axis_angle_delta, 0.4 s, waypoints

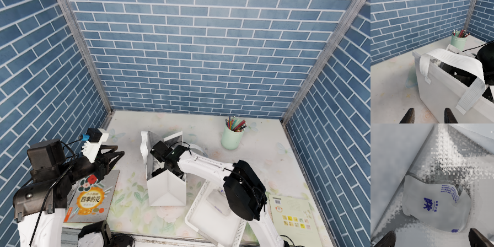R 270 113 63, 13 25 -96, 65 -75 -11, 82. L 219 250 333, 76 -54 -35, -58 -82 1, 33. Camera -82 6 816, 68 4 -73, 8 -100 1

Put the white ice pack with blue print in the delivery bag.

right position: 1.2 1.2 7.2; rotation: 0.67 -0.74 -0.01 14.2; gripper: 6.9
left position: 0.0 0.0 0.1; rotation: 0.91 0.00 -0.42 0.8; gripper: 3.3
